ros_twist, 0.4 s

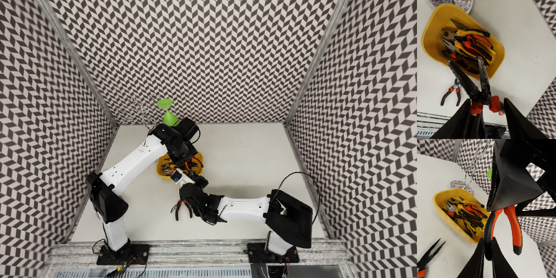R 280 30 168, 92 26 -29, 39 -70 60, 13. L 333 46 209, 29 -12 -95, 52 -81 26, 52. Camera -106 -51 869, 64 0 -77, -1 -100 -1

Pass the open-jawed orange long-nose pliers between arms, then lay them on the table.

right_twist: {linear: {x: 0.003, y: -0.005, z: -0.002}, angular: {x: -0.02, y: 0.00, z: -0.02}}
right_gripper: {position: 0.000}
left_twist: {linear: {x: -0.001, y: 0.001, z: -0.004}, angular: {x: 0.00, y: 0.02, z: 0.00}}
left_gripper: {position: 0.000}
